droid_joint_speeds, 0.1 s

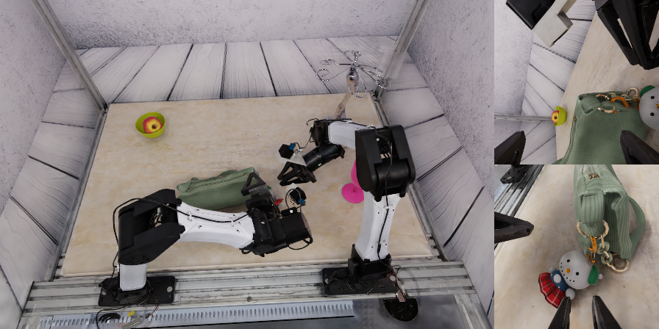R joints 9 114 73 -60 -55 -92, 296 -122 91, -23 79 -56, 97 17 -17, 18. L joints -79 110 69 -25 -76 5, 234 -41 161, 97 7 -22, -18 -34 -92, 86. Camera -186 -5 892, 56 -1 -83, -4 -100 -2

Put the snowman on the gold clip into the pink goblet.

[-0.02, 0.02, -0.01, 0.03, -0.05, 0.01, 0.79, -0.03, 0.07, -0.02, 0.12, -0.04, 0.07, 0.00]
